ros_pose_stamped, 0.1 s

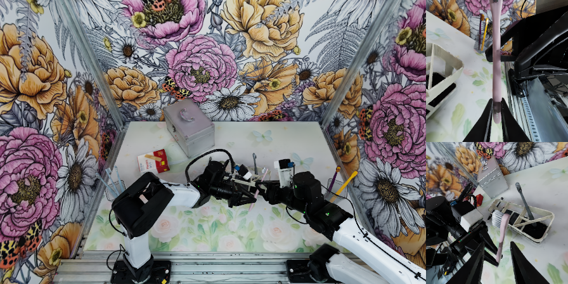R 243 -123 194, 66 59 -47, 36 -79 -49, 42. L 217 -91 135, -16 -95 -27, -84 -1 55, 14. Camera -140 55 883, 65 0 -76, 0 -100 0
right_pose: {position: {x: 0.2434, y: -0.1227, z: 0.1945}, orientation: {x: -0.855, y: -0.060, z: -0.406, w: 0.315}}
right_gripper: {position: 0.0424}
left_pose: {position: {x: 0.2175, y: -0.0907, z: 0.1351}, orientation: {x: 0.672, y: -0.426, z: 0.236, w: 0.557}}
left_gripper: {position: 0.0138}

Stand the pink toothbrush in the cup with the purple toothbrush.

right_pose: {position: {x: 0.2535, y: -0.1187, z: 0.1988}, orientation: {x: -0.848, y: -0.054, z: -0.421, w: 0.318}}
right_gripper: {position: 0.0435}
left_pose: {position: {x: 0.2179, y: -0.0914, z: 0.1421}, orientation: {x: 0.666, y: -0.426, z: 0.246, w: 0.560}}
left_gripper: {position: 0.0000}
